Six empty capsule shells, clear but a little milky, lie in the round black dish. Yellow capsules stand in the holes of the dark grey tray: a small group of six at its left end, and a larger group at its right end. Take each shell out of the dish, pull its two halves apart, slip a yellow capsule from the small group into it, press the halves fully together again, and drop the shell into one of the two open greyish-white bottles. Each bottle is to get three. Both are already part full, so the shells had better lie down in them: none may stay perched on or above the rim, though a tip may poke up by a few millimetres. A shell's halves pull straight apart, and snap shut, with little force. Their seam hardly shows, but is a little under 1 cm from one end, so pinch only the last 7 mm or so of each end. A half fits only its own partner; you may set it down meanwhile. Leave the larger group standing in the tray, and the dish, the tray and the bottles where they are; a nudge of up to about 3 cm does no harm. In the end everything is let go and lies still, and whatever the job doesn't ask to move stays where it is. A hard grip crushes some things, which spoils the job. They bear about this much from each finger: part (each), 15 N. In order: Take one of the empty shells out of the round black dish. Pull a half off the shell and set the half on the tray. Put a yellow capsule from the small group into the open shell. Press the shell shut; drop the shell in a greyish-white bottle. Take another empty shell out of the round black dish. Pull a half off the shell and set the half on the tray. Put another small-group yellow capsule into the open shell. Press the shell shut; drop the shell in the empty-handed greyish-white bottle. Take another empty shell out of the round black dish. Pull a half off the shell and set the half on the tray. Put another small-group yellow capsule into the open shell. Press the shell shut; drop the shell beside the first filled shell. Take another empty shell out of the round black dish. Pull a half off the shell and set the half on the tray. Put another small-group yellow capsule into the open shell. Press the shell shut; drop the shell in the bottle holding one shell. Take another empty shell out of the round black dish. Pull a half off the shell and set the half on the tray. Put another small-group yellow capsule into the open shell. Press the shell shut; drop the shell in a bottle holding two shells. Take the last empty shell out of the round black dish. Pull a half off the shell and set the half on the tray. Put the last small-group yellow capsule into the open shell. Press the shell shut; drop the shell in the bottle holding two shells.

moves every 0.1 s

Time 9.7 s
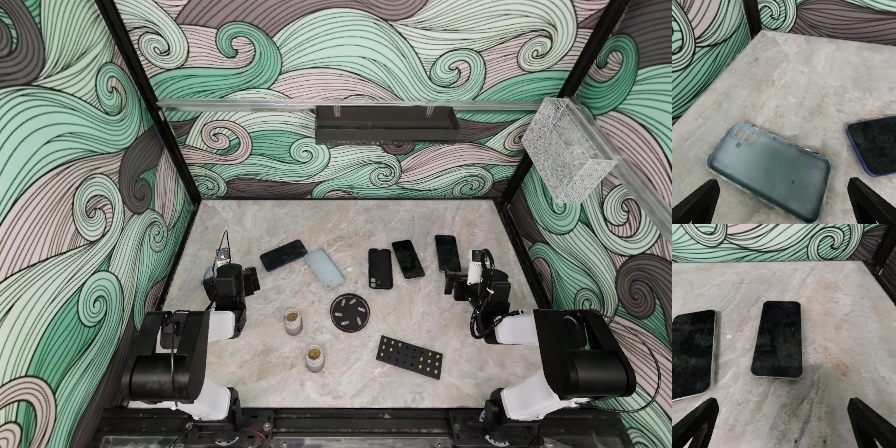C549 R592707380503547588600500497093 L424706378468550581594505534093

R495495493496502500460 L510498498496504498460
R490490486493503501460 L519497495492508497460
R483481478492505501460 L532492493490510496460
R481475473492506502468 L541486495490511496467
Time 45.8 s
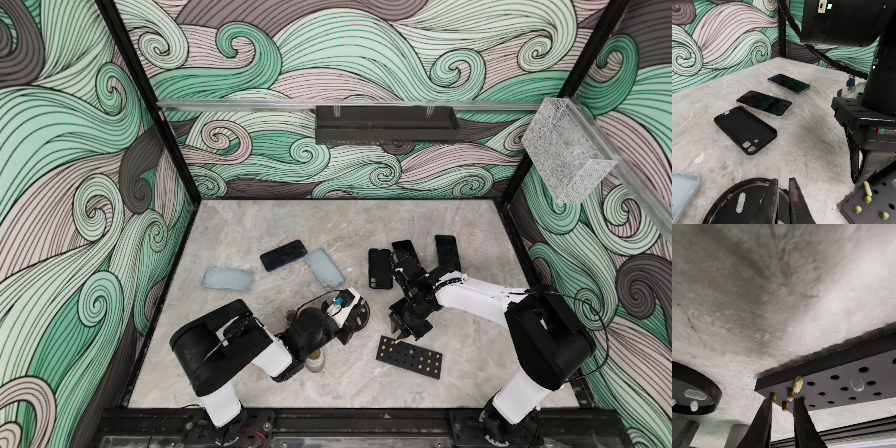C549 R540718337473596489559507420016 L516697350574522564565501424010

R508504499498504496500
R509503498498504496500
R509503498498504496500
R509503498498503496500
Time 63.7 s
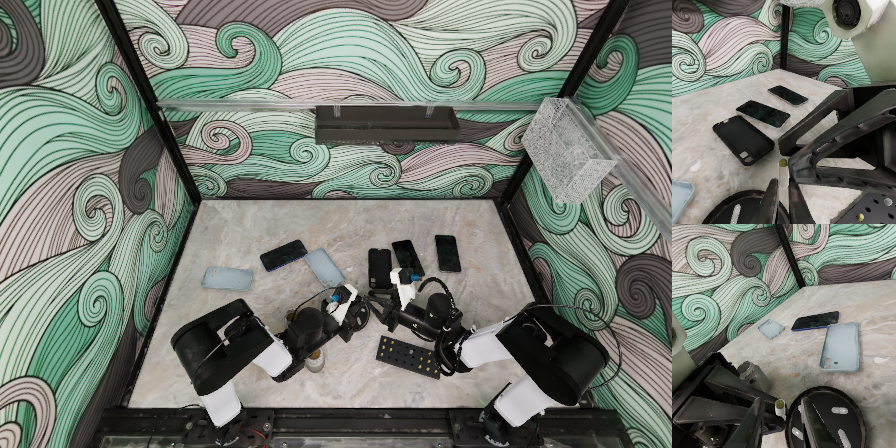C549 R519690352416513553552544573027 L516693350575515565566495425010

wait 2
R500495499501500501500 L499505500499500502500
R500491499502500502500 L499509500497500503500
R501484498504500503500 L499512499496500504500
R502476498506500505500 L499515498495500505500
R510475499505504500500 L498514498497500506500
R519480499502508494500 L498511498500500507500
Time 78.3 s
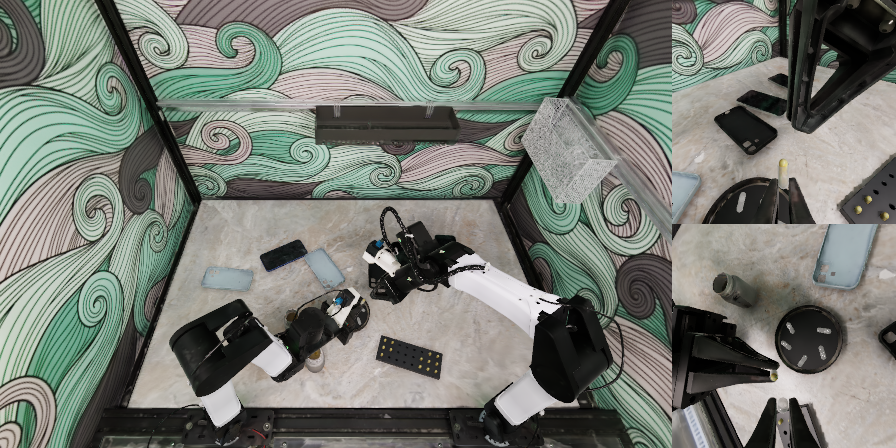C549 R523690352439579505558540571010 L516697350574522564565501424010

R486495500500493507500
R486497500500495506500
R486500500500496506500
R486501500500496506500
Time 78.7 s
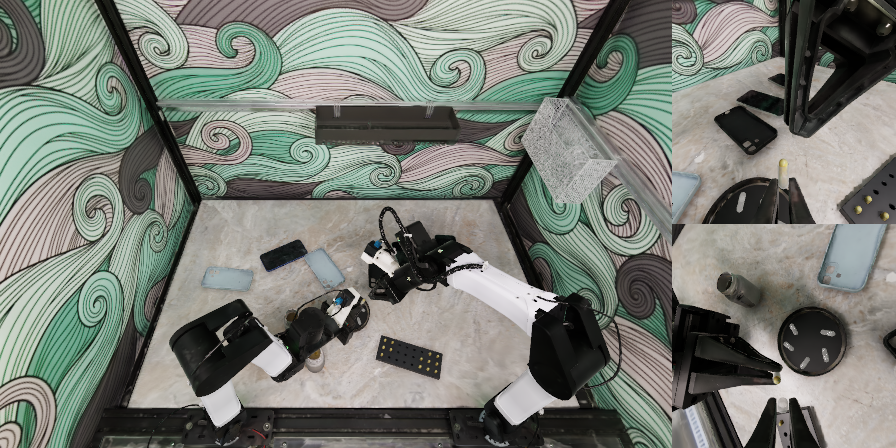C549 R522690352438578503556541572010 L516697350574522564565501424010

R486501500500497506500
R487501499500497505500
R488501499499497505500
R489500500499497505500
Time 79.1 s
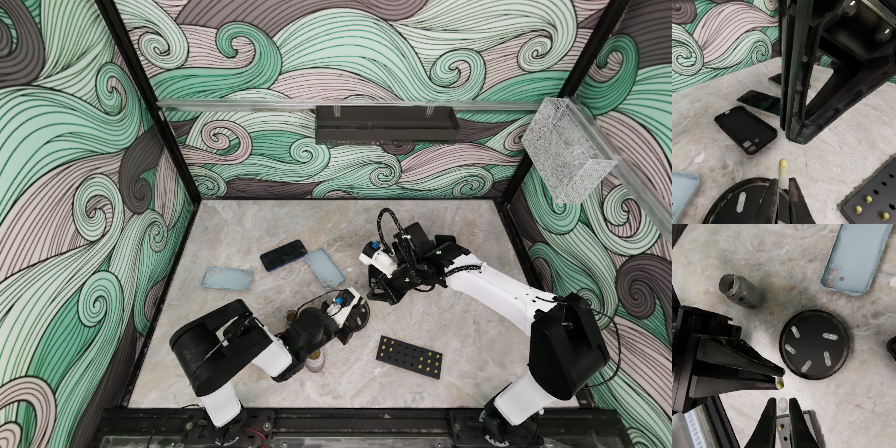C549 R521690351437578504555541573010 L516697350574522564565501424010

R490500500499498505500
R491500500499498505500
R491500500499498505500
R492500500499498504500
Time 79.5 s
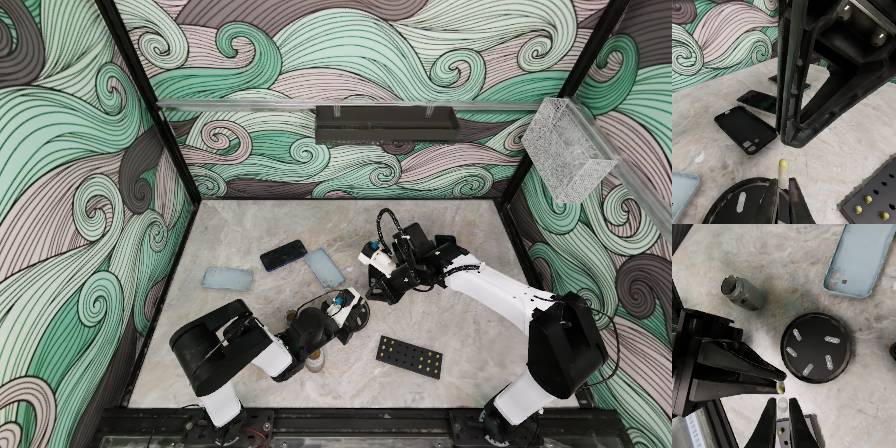C549 R520690352436576503553542574010 L516697350574522564565501424010

R494499500499498503500
R496499499
R498498500
R499498500
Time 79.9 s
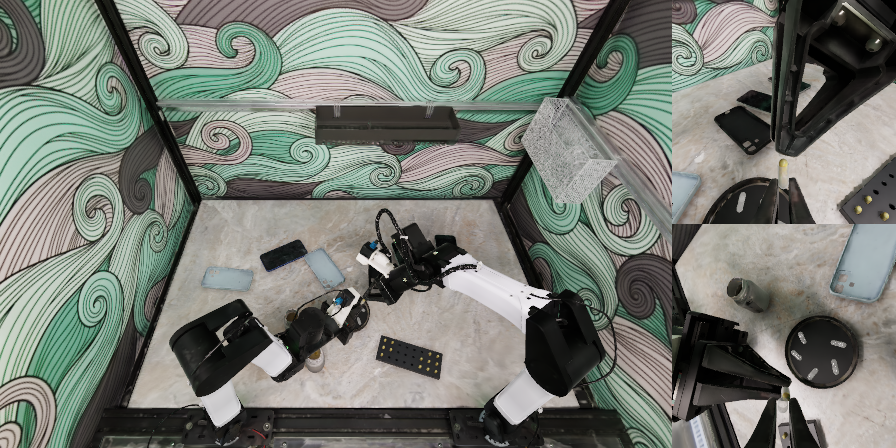C549 R519691351434575501551544574010 L516697350574522564565501424010

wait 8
L501499500502501501500
L501498500504501502500
L501496500505501501500
L501494501505500500500
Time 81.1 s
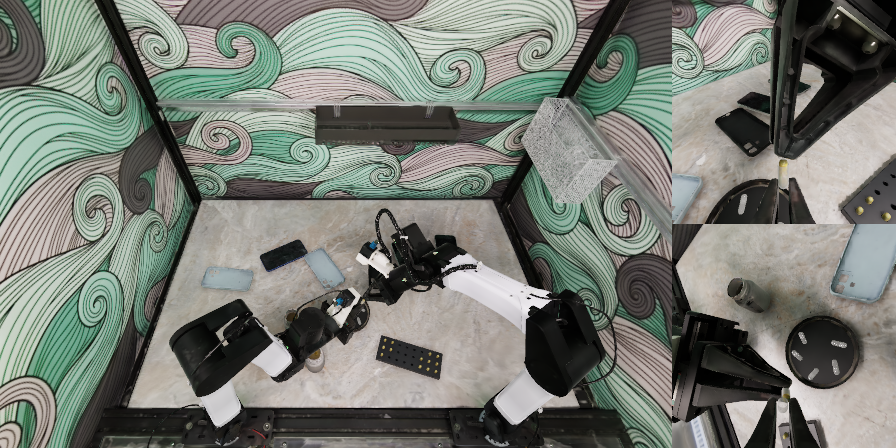C549 R518691351434575501551544574010 L516697350574521564565503424010

L502491502505500498500
L502490502505500497500
L502491502504500497500
L501494501503500498500
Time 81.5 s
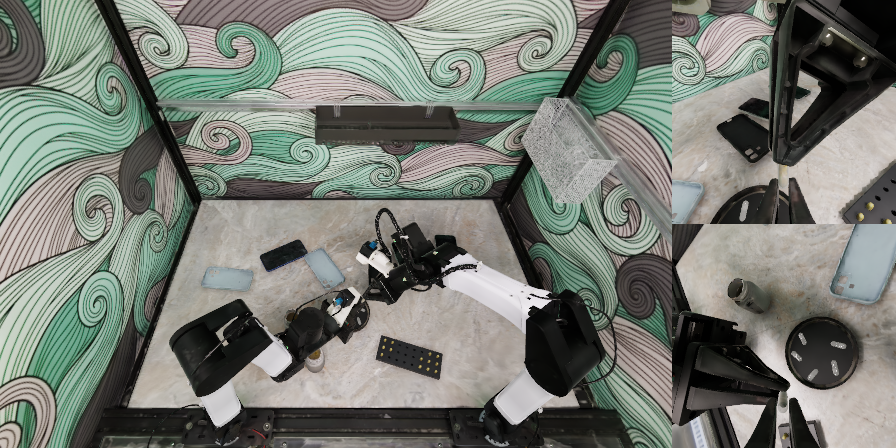C549 R518690352434575502551544574010 L516695350574518564565504424010

L501495501503500499500
L501495501503500499500
L501495501503500499500
L501495501
L501495501
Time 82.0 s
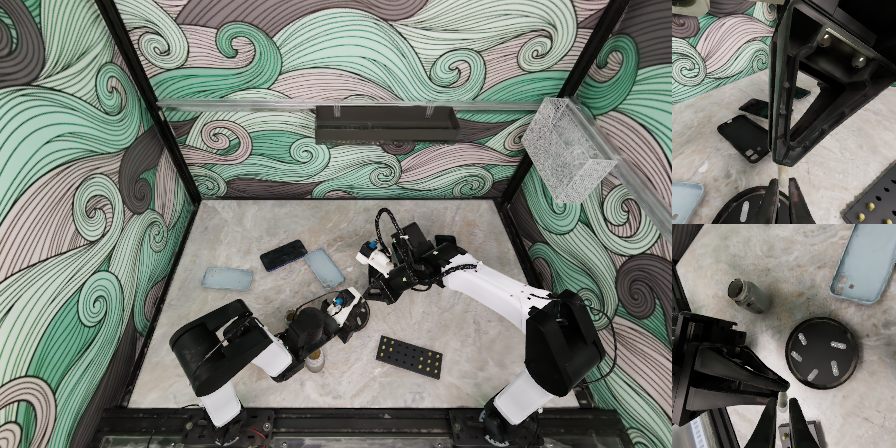C549 R518690352434575502551544574010 L516695350574518564565505424010

L501496501
L501496501
L501497501
L501497500
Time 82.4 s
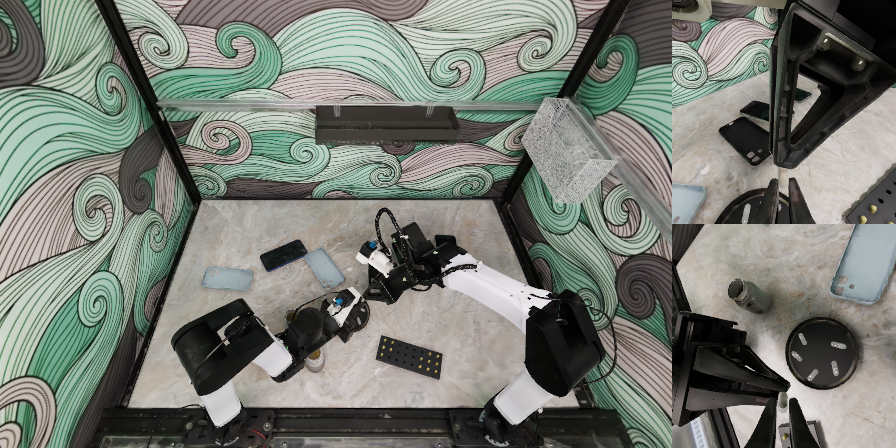C549 R518690351434575501551544574010 L516694350574516565565505424010

L501498500
R502501501
R502501501
L500503500
L500505500498500501500
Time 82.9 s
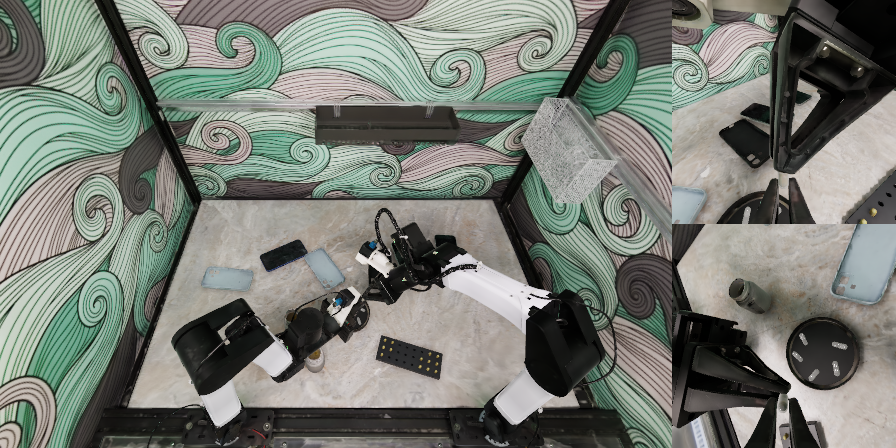C549 R518690351434575501551544574010 L516694350574515565565505424010

L500507499497500502500
L499509499497500503500
R500501499500500499520 L499508499497500503500
R500501499500500500520 L499508499497500503500
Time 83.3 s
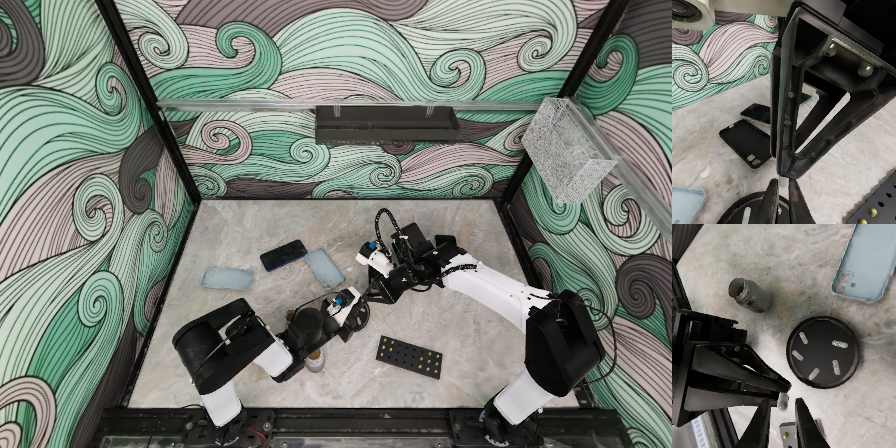C549 R518690351434575501551544574018 L516694350574515565565505424010

R500500501500501500511 L499508499497500503500
R500500502 L499508499497500503500
L499509499497500503500
L499508499497500503500
R500498502 L499512499496500504500
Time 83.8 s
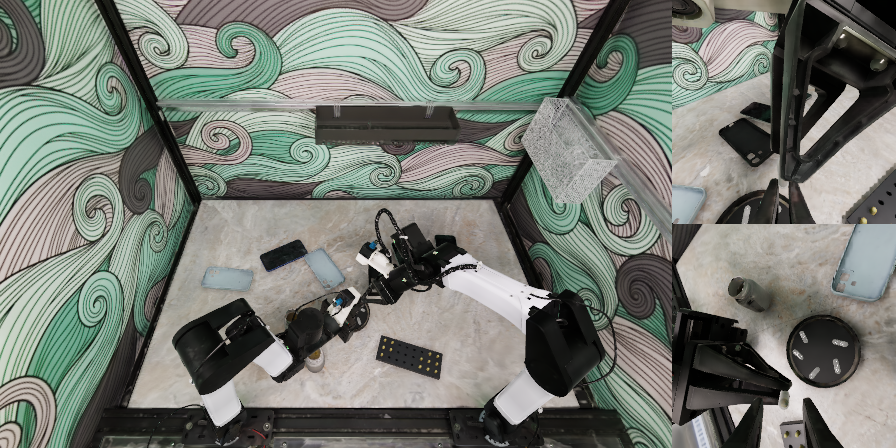C549 R518690351434575501551544574029 L516695350574517565565505424010

R500496501502500501500 L498515498495500505500
R500489501504500502500 L498515498495500505500
R500482500505500503500 L498514498495500505500
R501468498509500506500 L493510498494501505500
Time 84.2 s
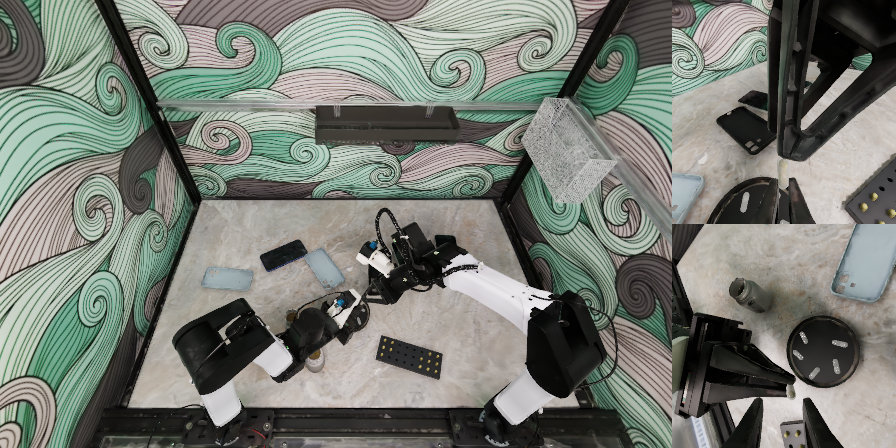C549 R518689351433575502551543574029 L516699350573523564565505424010

R501456497512500508500 L487506498494501506500
R508451500514502508500 L479502498493502508500
R514453505513504508500 L472504497491503510500
R514466507510505506500 L475512495490503511500
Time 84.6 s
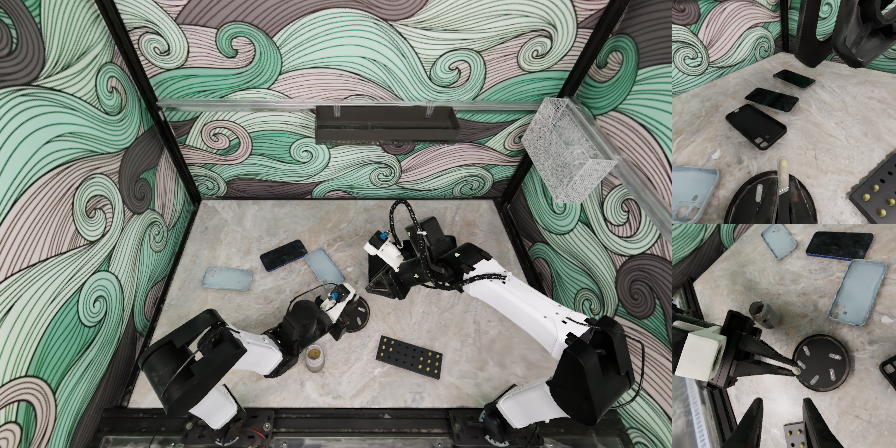C549 R521675351428568513549537579029 L510694351572527564565505424010

R521477515507508504500 L469519490487505515500
R526484521505510503500 L463524488484506518500
R527488522504510502500 L463520489485506517500
R526491520503510502500 L462518487484507517500
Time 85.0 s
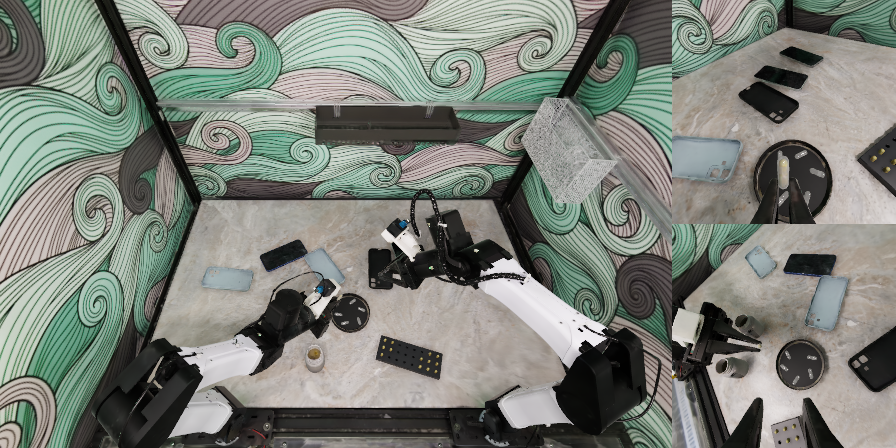C549 R528671357428566522556535575029 L500695351569539561564506423010

R523492517503508501500 L462518486482509519500
R519493514502507501500 L467515487484508516500
R515494511502505501500 L466513484483508517500
R511494508502504501500 L463515481482510518500
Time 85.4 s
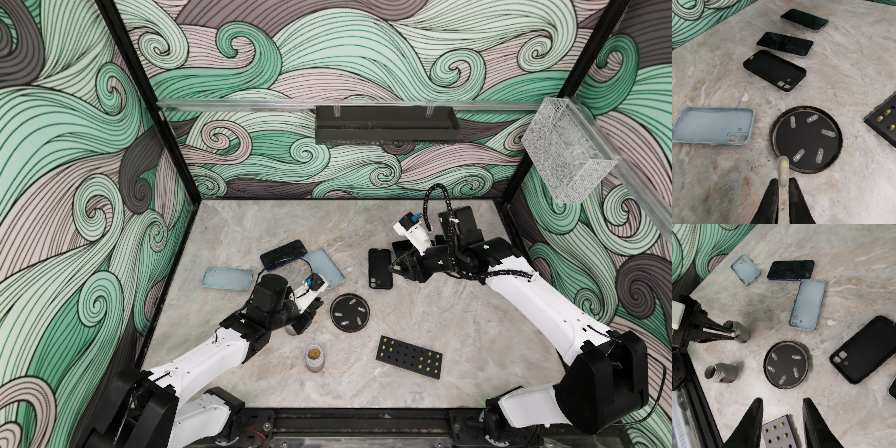C549 R534670362430565529562535570029 L488696351563558552560506420010

R508494505502503501500 L466513483484508515500
R506494503 L465512482485508515500
R503494502 L469513479485509514500
R502494501 L469510481485508513500
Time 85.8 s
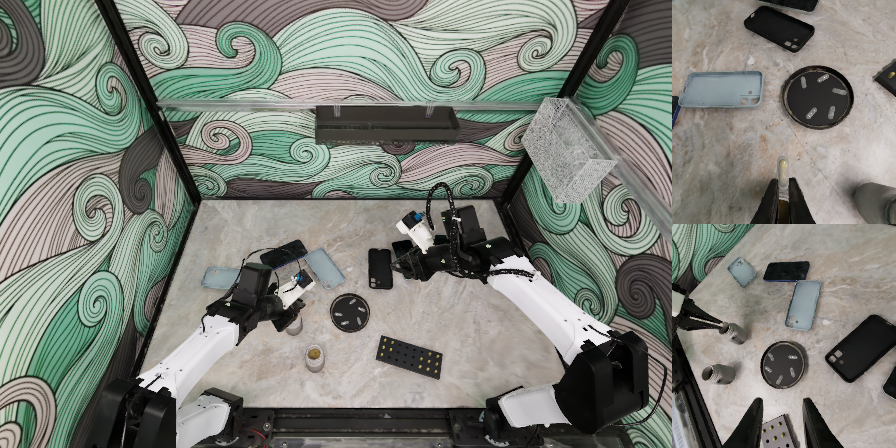C549 R536670362430565530563535569029 L477697350555572543556507418010

R502494501 L479508484488507509500
R502494501 L483512483487508510500
R502495501 L486513484487507510500
R501496501 L485512487487506510500
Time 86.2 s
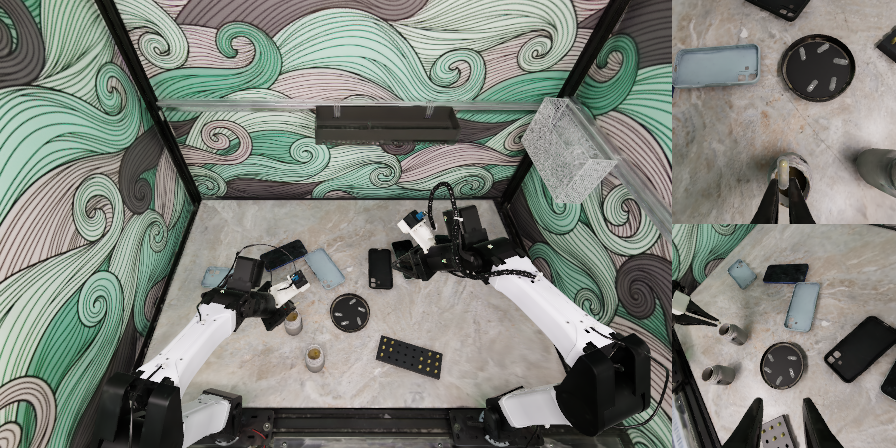C549 R536669362430565531563535569029 L472698349549580534550506414010

R500498501 L485510489489504510500
L488509489491502507500
L491510490490502509500
L493512492489502512500
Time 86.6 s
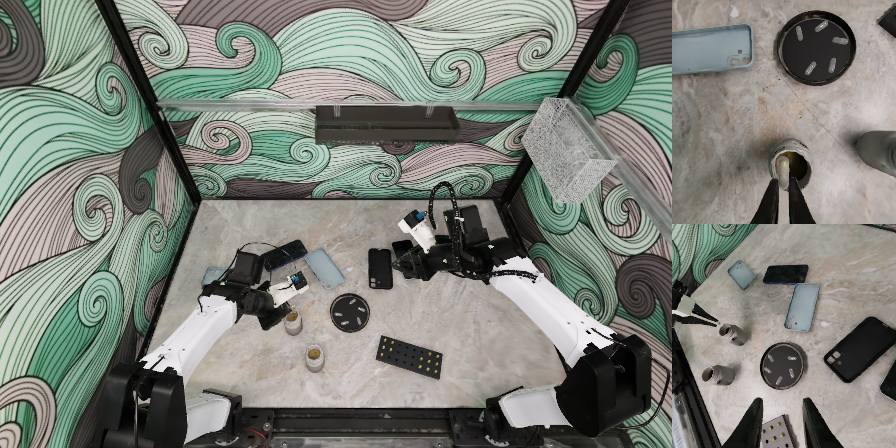C549 R536669362430565531563535569029 L469700348544585528548505412010

L495514493488503514500
L495512492489503512500
L494511490488503515500
L494510491486503519500
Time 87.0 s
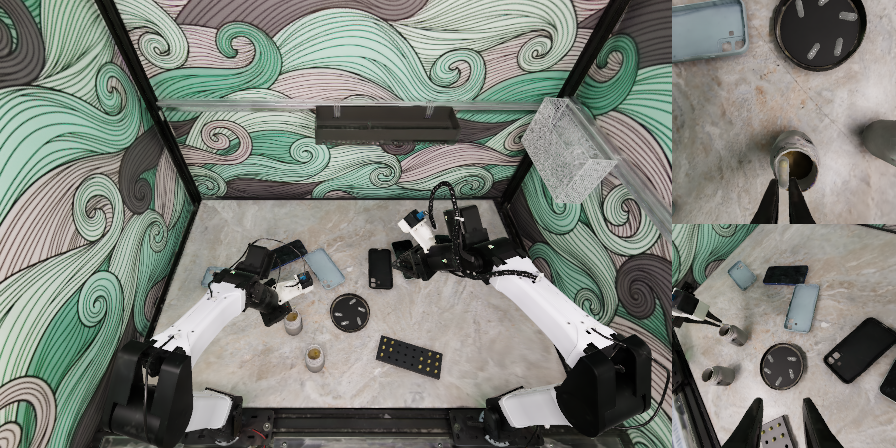C549 R536669363430564531563534569029 L470702349534592521544505410010

L495509491488503516500
L492508489490500511500
L489507486492498507500
L491506487493498504500
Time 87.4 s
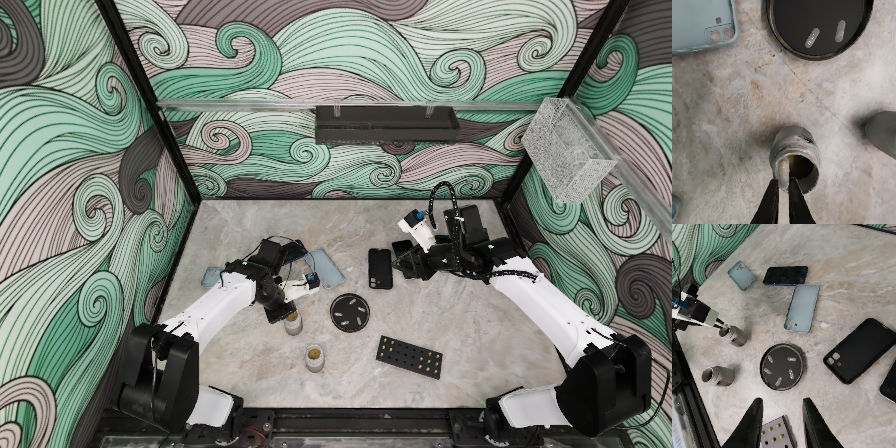C549 R536669363430564532563534569029 L470703349526595517540505409010

L493505489493499503500
L494504489494499503500
L495504491494499502500
L497503494496499501500
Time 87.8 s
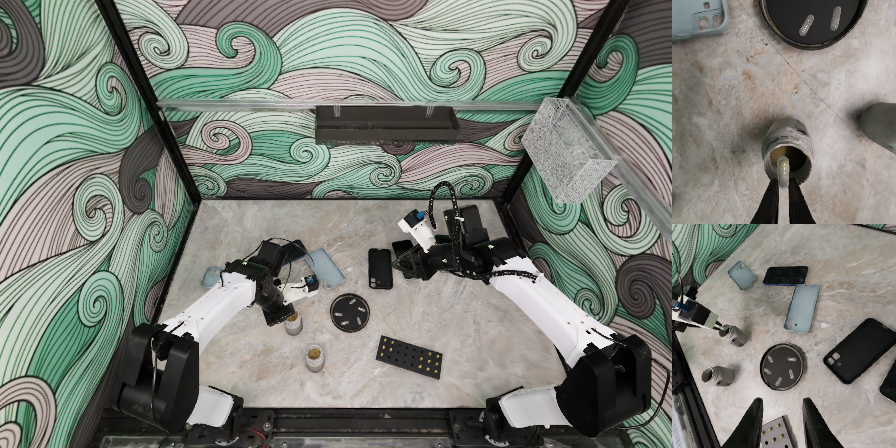C549 R536669363430564532563534569029 L469704346524596513541502409010

L499502498
L499500500
hold
hold
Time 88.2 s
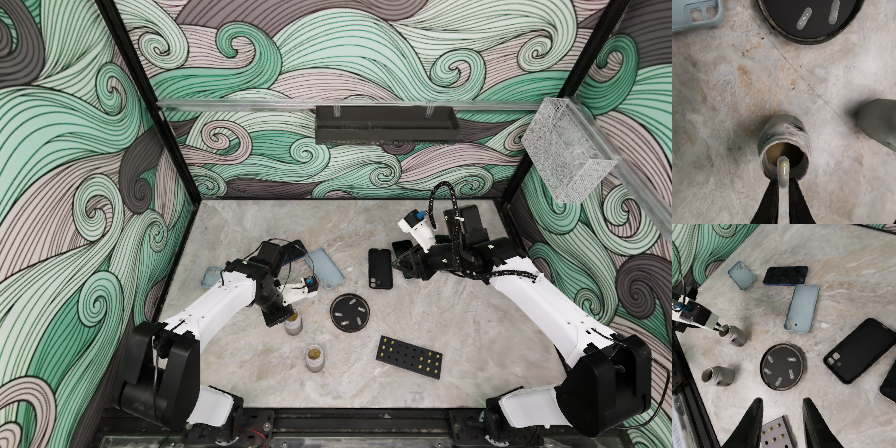C549 R536669363430564532563534569029 L468704346523597511541501409010

hold
hold
hold
L501500501500500500512
L501500501500500500512
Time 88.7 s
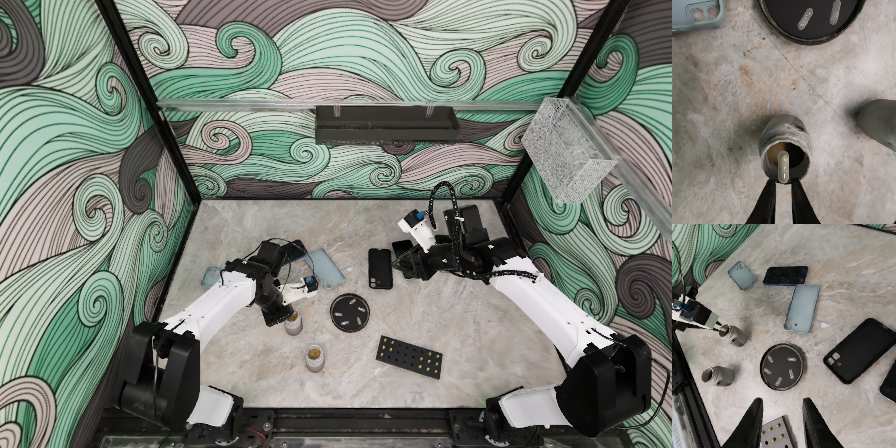C549 R536669363430564532563534569029 L468704346523597511541501409014

L501500500500500500507
hold
hold
hold
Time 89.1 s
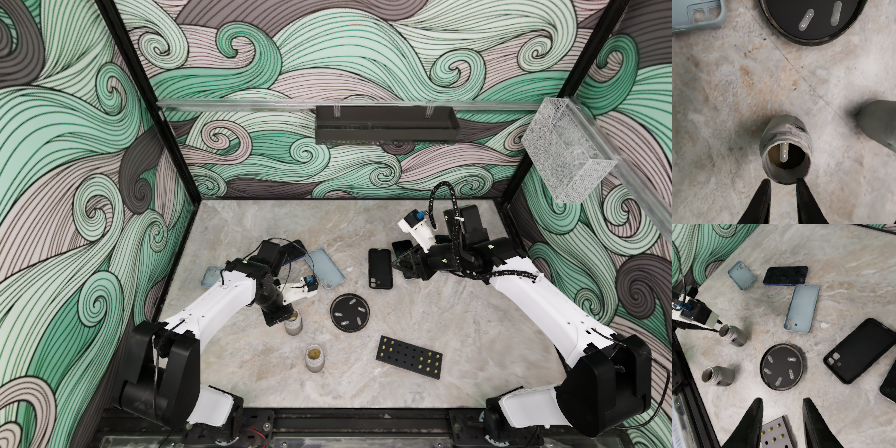C549 R536669363430564532563534569029 L468704346523597511542501409020

L501493501503500499500
L501486502506501498500
L514484507506499498500
L527483511505497498500
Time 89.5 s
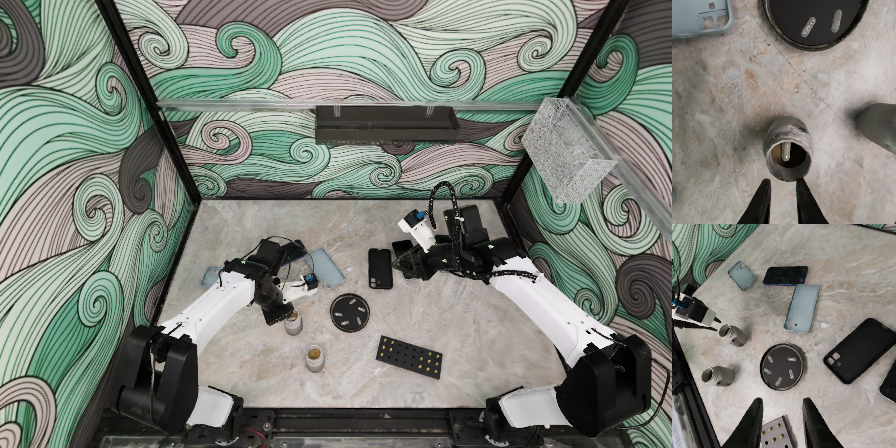C549 R536669363430564532563534569029 L469702347524596514542502409020

L538489516503495499500
L541497518501494500500
L537503519500492501500
L536506520501491500500
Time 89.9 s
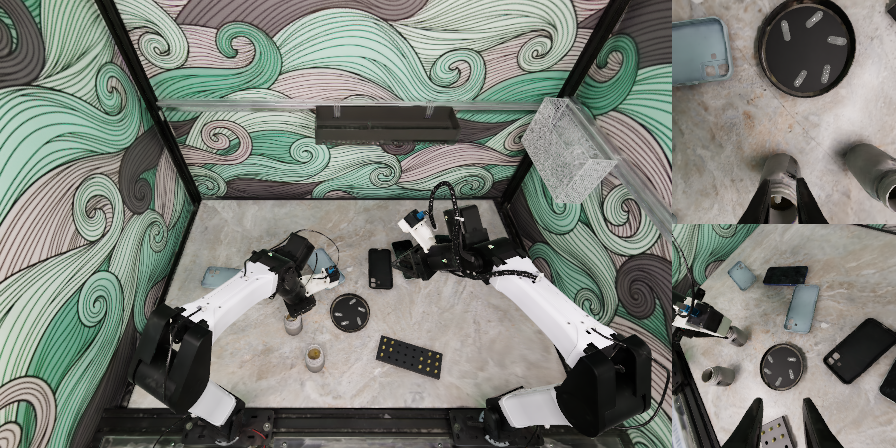C549 R536669363430564532563534569029 L483701351524596514544502410020

L538505522502491500500
L538506522503492500500
L539508523503493499500
L539510523503493499500
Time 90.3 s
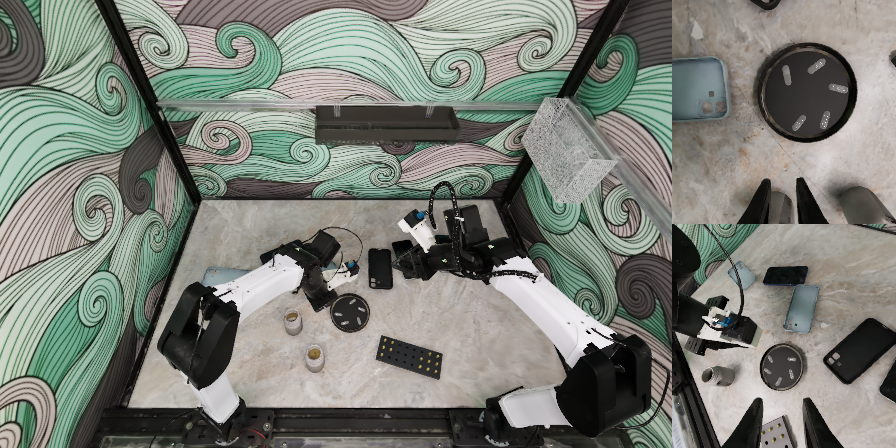C549 R536669363430564532563534569029 L495704356523596515549502413020

L538510522503493499500
L536514521503493499500
L532515519503493499500
L527515517502493500500
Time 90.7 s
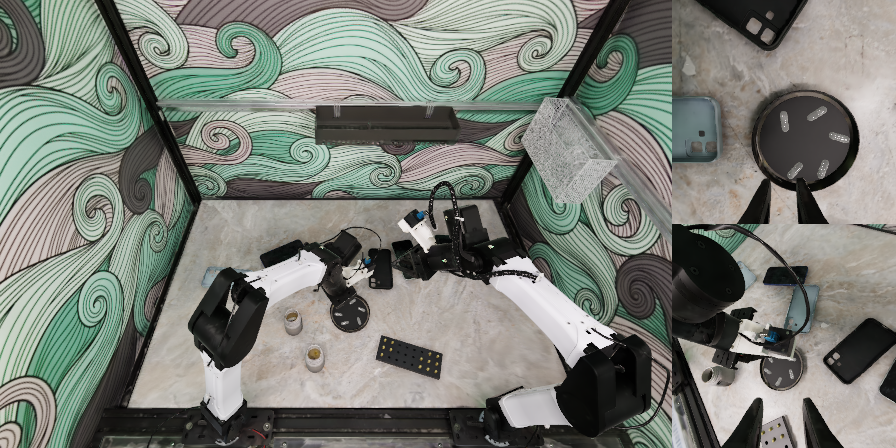C549 R536669363430564532563534569029 L506709361522596515554501416020

L519509513503495500500
L512510510503495499500
L507511507503495499500
L505514506502496500500
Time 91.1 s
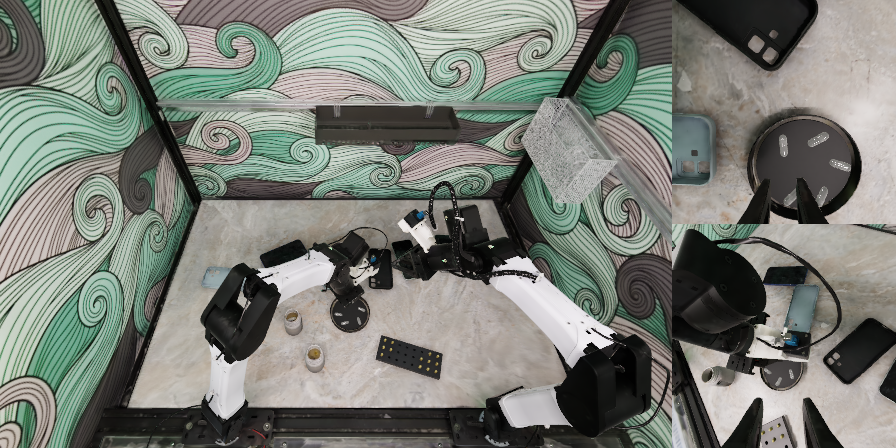C549 R536669363430564532563534569029 L510712364523596517558501418020

L504517503501497501500
L502514501
L501513500502498501500
L500513500502497501500
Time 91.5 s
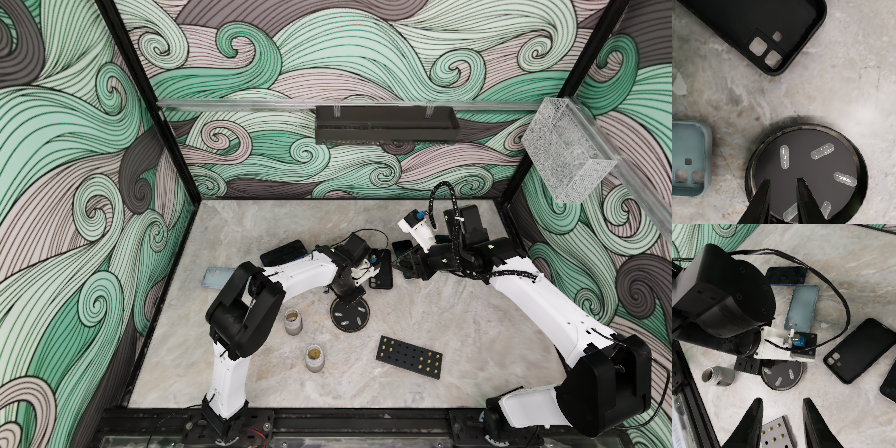C549 R536669363430564532563534569029 L511715365523596518560501420020

L499515499501496501500
L499514499500497501500
L499514499
L498514498
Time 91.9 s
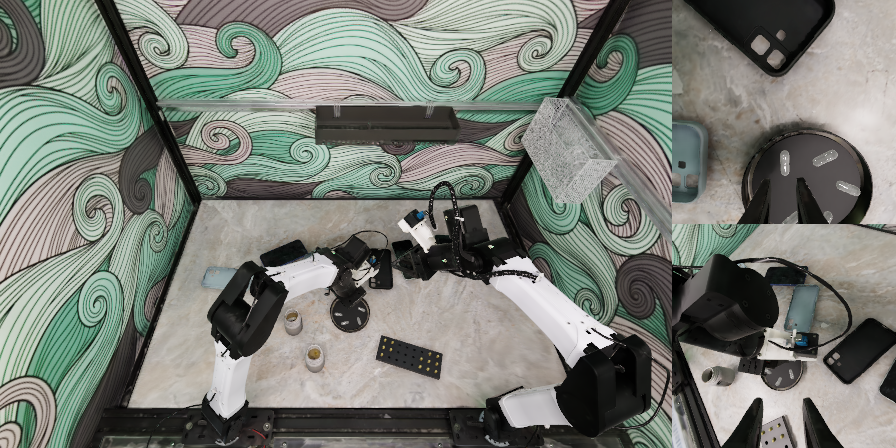C549 R536669363430564532563534569029 L511716365523596518562500422020

L498512498
L498511498
L498509498
L498509498
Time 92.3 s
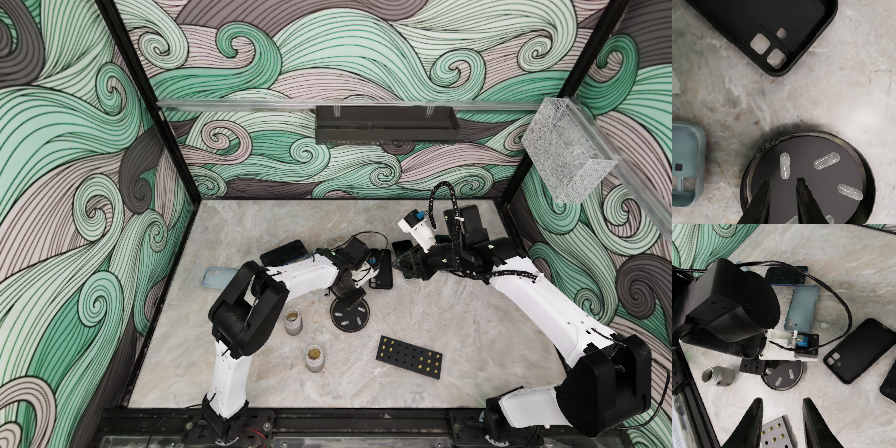C549 R536669363430564532563534569029 L512717365523596518562500422020

L498509498
L498509497
L498507498
L499504498
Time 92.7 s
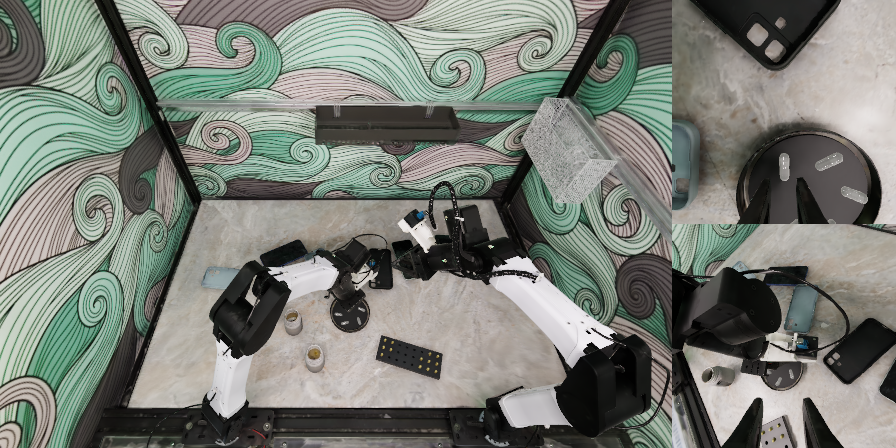C549 R536669363430564532563534569029 L511719364522596518562501422020

hold
hold
hold
hold
L499503499
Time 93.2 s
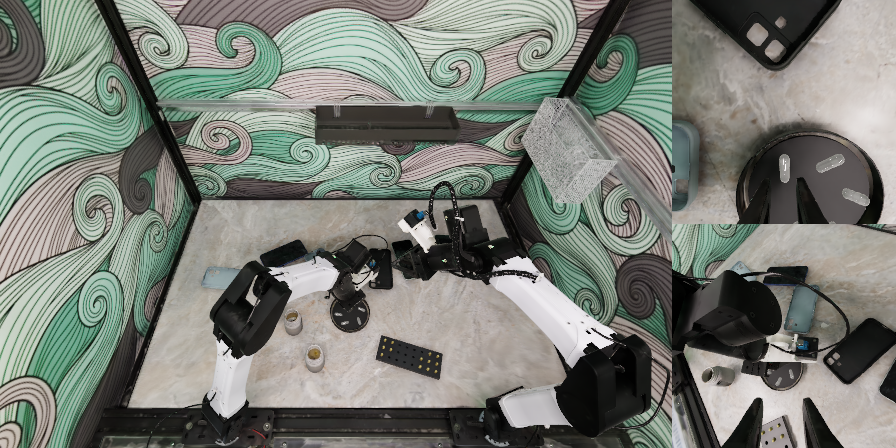C549 R536669363430564532563534569029 L511720364521596519562501422020

L499505499499499501500
L498508498
L499508499498500502500
L498509498
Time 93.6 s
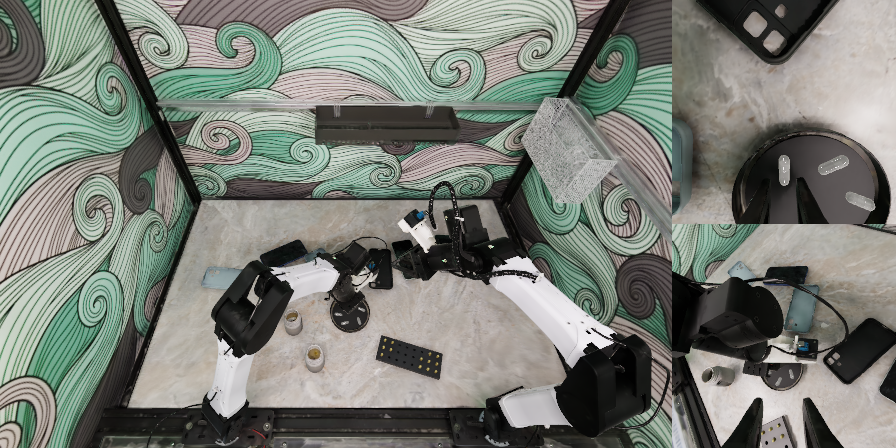C549 R536669363430564532563534569029 L510722364520596518563501422020

L499507499
L500503500
hold
hold
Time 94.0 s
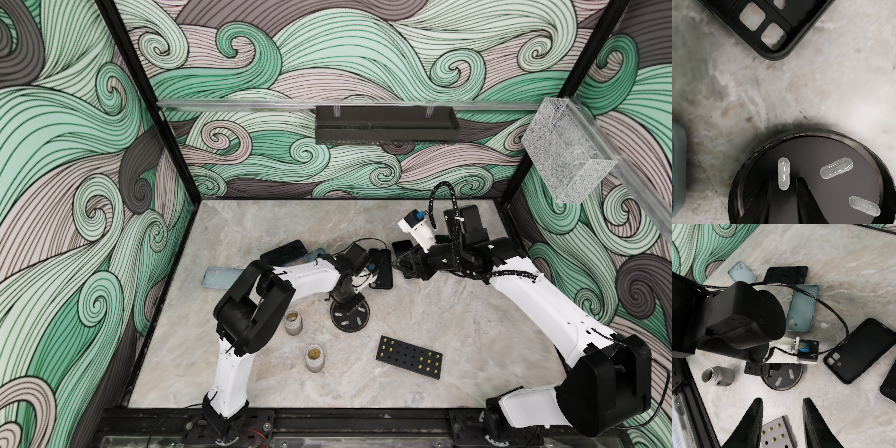C549 R536669363430564532563534569029 L510723364520597517563501422020

L500501500500500501488
L500501500500500501488
L500501500500500501494
hold
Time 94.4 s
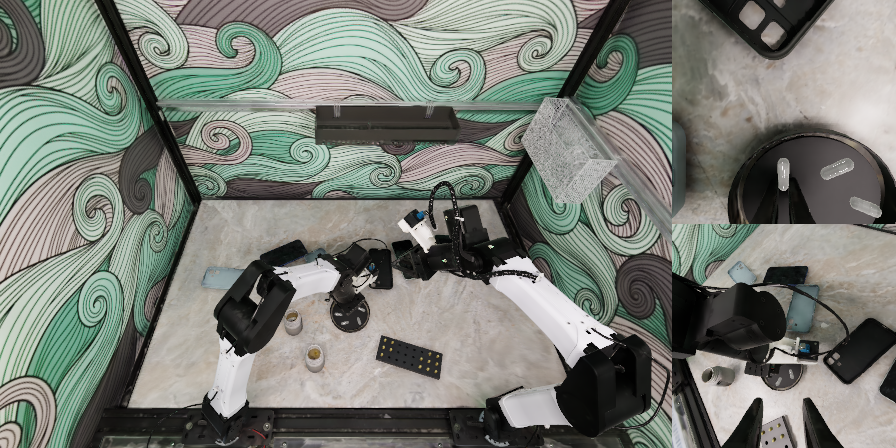C549 R536669363430564532563534569029 L510723364519597517563502422010

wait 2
L501496501500500499500
L501491502501500498500
L502487502
L503482503503500497500
L503474502507500491500
L503467501512500485500
L504460501516500480500
L508454505520500476500
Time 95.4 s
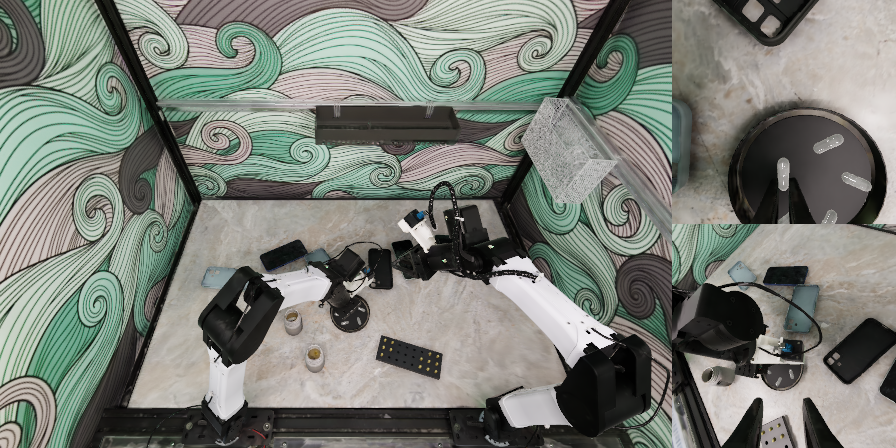C549 R536669363430564532563534569029 L508719361526594524563503422010

L514452509521500474500
L514453509521500473500
R494506495498497498493 L514453509521500473500
R488512491495495497493 L513452508522500472500
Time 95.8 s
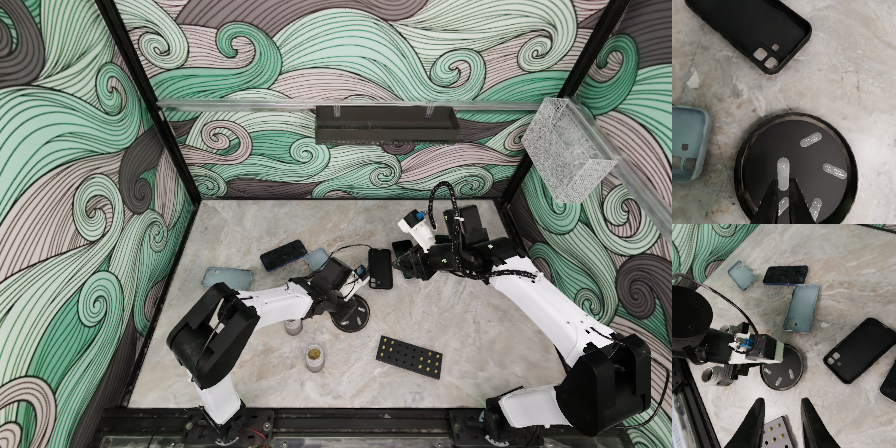C549 R536670363430565531563535569024 L509713359542582538563503423010

R479521484493493496500 L514451507522500472500
R473525478493492495500 L515450505522500472500
R479519482495494496500 L515453507519500477500
R481523484495496495500 L516454503519501477500
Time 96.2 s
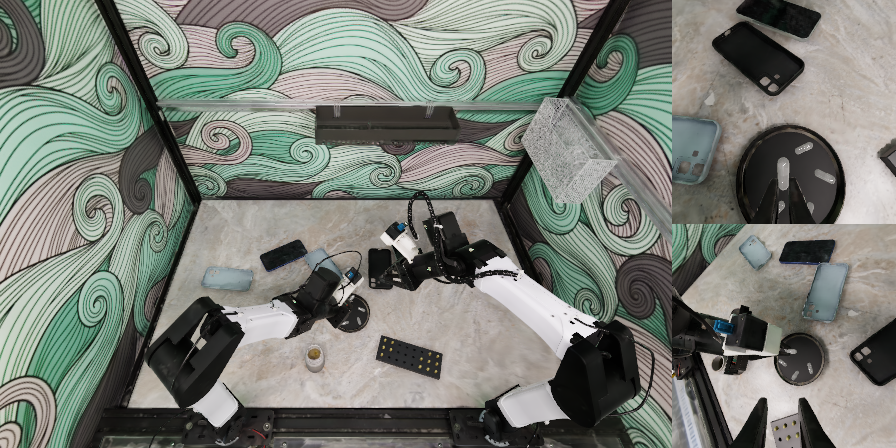C549 R528676356430569519557539572023 L509707358554568549565502424010

R482525488496497495500 L516454501520501477500
R484524490497497495500 L514459497518502479500
R485522492497496495500 L515458496519501478500
R488518497498497495500 L515456497520500477500
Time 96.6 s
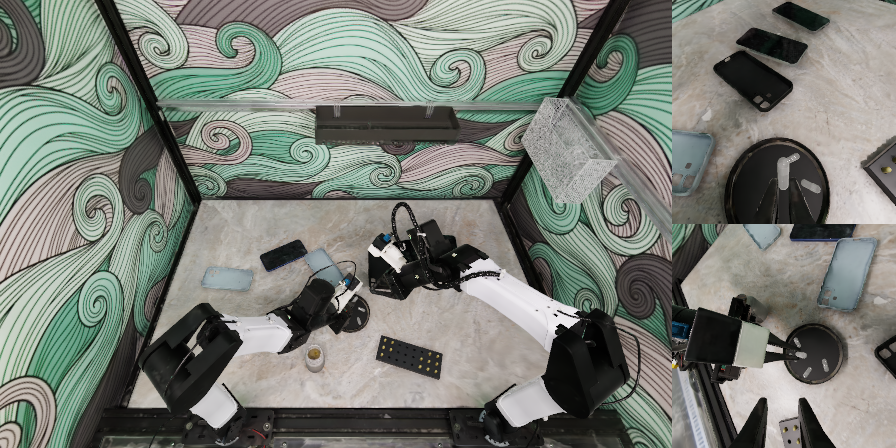C549 R523682353431571511555541573023 L511705355562557554565501424010

R489516499498497495500 L513457496520500478500
R490512500499497495500 L512459497518499479500
R493506502500497496500 L511460499517499481500
R494501503501496496500 L510466498515499483500
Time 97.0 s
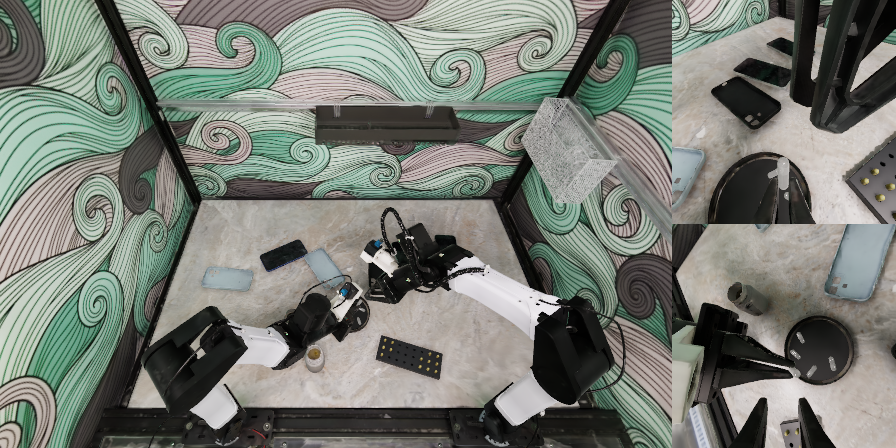C549 R520688352433574505554544572023 L514701351570541559564502423010

R495500502501496496500 L508471498513499485500
R496500500501496496500 L505474500511499487500
R497501498501497497500 L504476501511499487500
R498500498501498497500 L503479502511499488500
